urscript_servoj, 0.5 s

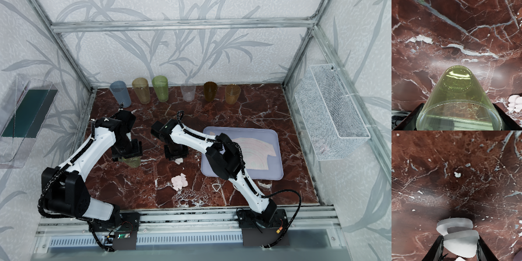R joints 52 136 114 -71 0 42, 274 46 31, -4 -5 -100, 18 -98 4, 37. L joints -14 85 66 -70 0 -27, 242 241 122, -1 0 -100, 22 -98 0, 72. Camera -132 -36 963, 51 0 -86, -2 -100 -1
servoj([0.9144, 2.3656, 1.9919, -1.2473, 0.0028, 0.7314]) # right
rq_move(156) # right
servoj([-0.2507, 1.4904, 1.1596, -1.2305, -0.0025, -0.4711]) # left
rq_move(61) # left

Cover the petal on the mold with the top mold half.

servoj([0.9182, 2.3380, 1.9379, -1.1803, 0.0043, 0.7628]) # right
rq_move(189) # right
rq_move(116) # left
